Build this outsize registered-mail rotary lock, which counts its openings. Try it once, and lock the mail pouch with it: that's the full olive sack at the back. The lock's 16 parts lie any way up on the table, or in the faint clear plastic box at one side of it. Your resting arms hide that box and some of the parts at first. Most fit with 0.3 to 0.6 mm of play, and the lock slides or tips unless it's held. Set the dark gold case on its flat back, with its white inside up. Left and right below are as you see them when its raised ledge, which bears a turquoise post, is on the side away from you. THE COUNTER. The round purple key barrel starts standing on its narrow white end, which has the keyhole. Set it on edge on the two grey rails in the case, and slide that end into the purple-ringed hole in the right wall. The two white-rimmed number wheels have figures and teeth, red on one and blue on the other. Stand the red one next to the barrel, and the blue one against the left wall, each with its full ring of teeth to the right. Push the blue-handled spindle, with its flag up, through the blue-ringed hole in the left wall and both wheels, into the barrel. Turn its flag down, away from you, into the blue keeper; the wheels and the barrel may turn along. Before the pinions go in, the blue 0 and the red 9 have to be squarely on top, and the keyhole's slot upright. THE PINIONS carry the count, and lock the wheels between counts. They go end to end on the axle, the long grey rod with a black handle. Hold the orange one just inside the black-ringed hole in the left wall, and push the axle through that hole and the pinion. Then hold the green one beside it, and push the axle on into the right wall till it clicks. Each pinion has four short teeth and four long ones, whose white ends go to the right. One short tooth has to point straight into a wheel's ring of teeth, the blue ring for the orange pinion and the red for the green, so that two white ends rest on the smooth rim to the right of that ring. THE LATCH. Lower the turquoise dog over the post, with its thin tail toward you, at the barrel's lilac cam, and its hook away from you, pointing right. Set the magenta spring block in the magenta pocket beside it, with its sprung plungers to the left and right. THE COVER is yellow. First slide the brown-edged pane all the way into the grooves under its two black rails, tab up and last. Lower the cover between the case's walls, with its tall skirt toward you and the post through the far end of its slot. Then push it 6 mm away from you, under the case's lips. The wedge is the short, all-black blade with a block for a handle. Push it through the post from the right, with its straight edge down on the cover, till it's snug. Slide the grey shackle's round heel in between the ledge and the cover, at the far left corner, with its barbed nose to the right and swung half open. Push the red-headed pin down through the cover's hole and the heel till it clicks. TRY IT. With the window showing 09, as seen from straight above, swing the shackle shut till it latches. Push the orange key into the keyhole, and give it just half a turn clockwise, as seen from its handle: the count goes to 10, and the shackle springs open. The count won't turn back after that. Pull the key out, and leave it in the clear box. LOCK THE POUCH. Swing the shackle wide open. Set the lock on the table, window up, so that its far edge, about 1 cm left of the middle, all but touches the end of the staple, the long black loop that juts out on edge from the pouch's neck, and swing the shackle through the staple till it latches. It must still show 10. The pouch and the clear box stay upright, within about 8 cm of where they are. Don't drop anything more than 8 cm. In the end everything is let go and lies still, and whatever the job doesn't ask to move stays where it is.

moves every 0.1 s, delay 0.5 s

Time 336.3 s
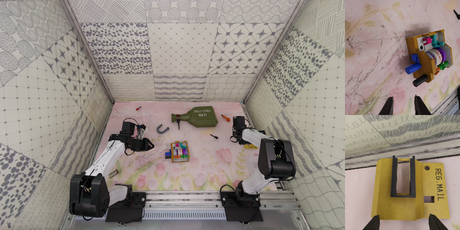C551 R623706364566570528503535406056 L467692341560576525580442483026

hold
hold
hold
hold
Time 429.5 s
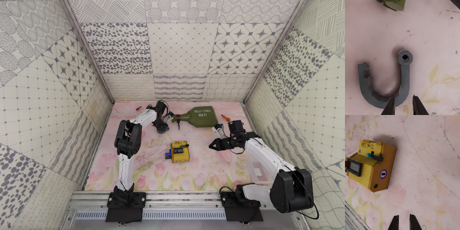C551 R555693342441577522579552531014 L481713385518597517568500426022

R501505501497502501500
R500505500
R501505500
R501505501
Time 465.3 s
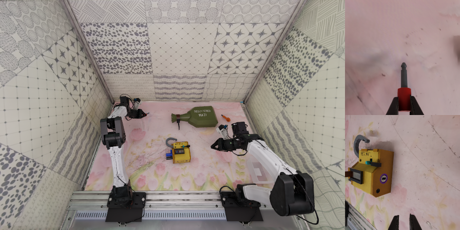C551 R558693341440576524580558517014 L447710414559571538581449470014

L520479470485492499490
L521479467483491500490
L515481473487492501490
L518480470485492501490
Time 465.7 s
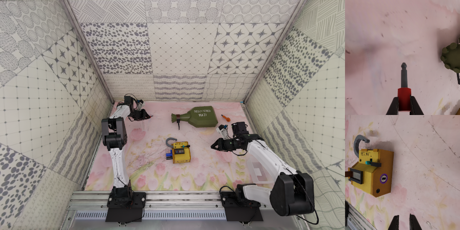C551 R558693341440576524580558517014 L455707405561574529579440486014

L519480467483490502490
L514482472486492502490
L517481468484491503490
L518482465482490503490
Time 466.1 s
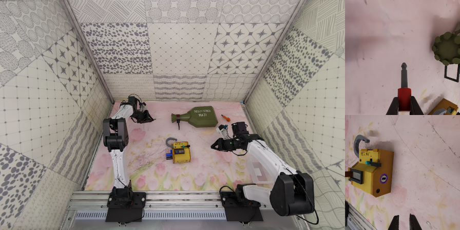C551 R558693341440576524580558517014 L462705398562576519577437501014

L513483470486491504490
L517482466484491504490
L518482464483490505490
L513484469486491505490
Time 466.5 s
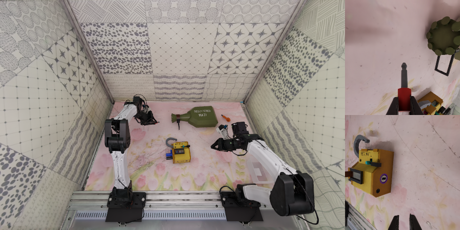C551 R558693341440576524580558517014 L469703391561578512577437515014

L515483466484491506490
L516483464483489508490
L511484469486491507490
L515481467485491508490
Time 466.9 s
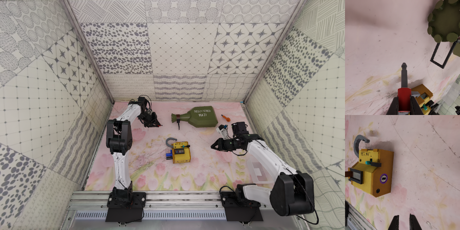C551 R558693341440576524580558517014 L476701383560580502576443532014

L516480465484489509490
L511481471487490508490
L515478469487490509490
L516476467486489511490
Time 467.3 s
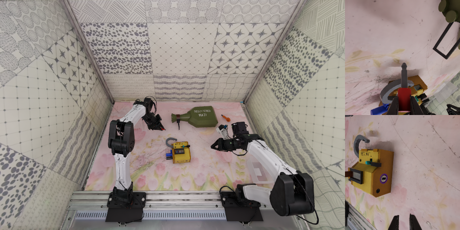C551 R558693341440576524580558517014 L484699375557582492575452546014

L510477473489490510490
L513477469488490511490
L512478468487489512490
L509478472489490511490
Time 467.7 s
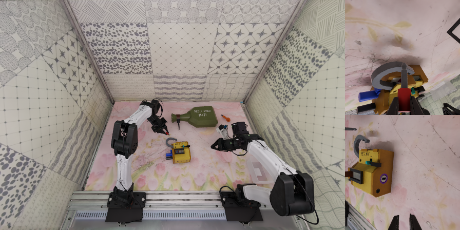C551 R558693341440576524580558517014 L490699366553583482574465557014

L509481472490491511490
L506484474491491511490
L504486477492492511490
L502486480493493509490
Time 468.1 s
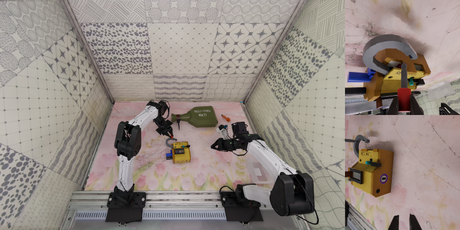C551 R558693341440576524580558517014 L497696359548584474571480567014

L497491486496495507490
L493497490497496506490
L492500493499498505490
L492503493499499505490
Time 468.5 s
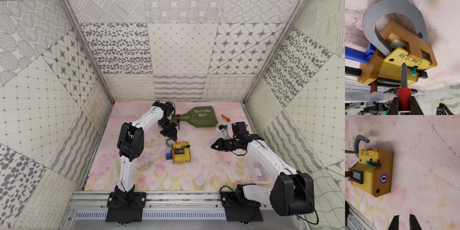C551 R558693341440576524580558517014 L503694352544584469568492573014

L492506493500499504490
L492507494500499504490
L493505495500500504490
L494500497501500503490
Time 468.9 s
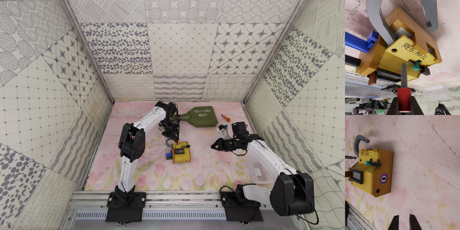C551 R558693341440576524580558517014 L505693350543585468565496576014

L494499497502500503490
L493498496501500503490
L493499495501500504490
L492498495501500504490
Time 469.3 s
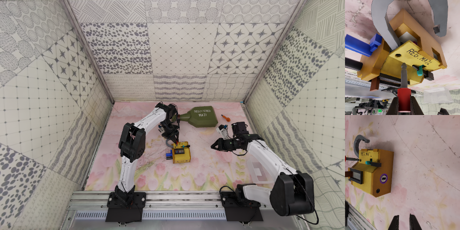C551 R558693341440576524580558517014 L504696349542584467565498576014

L492498495501500504490
L494497495501500503490
L496494496
L498493497
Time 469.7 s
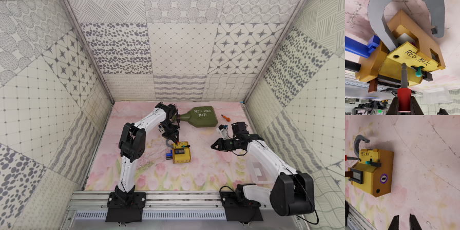C551 R558693341440576524580558517014 L504696350542584467565497576014

L499494498
L499497498
L499500498
L499501498
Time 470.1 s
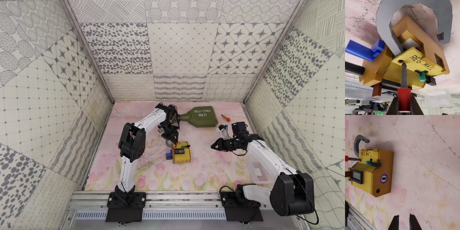C551 R558693341440576524580558517014 L503697349539586467565499576014

hold
hold
hold
hold
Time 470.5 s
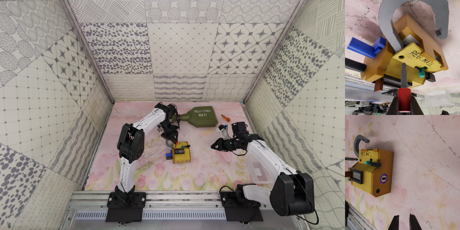C551 R558693341440576524580558517014 L503695349540586469565498576014

L499501500
L499502501
L499503501500500502490
L499504501501499504490
L499504501501499503490
L500503501
L500502502
L500501503
L500502503
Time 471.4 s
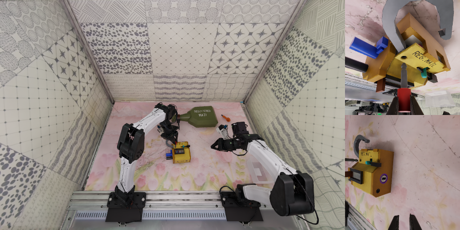C551 R558693341440576524580558517014 L502696349538587468565499576014

L501503502
L501504502
L501505502
L501505503
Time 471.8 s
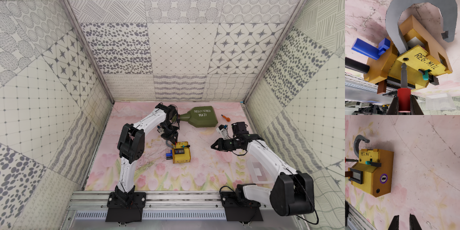C551 R558693341440576524580558517014 L502696348537587468565500576014

L502505503
L502505503
L502506503
L502506503
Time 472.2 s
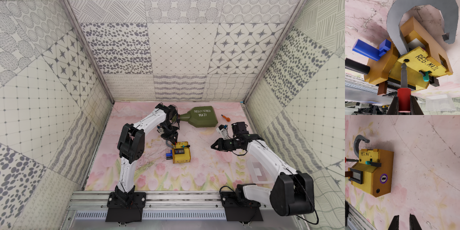C551 R558693341440576524580558517014 L502697348536587468564501576014

L502506503
L502506503
L501506503
L501506503
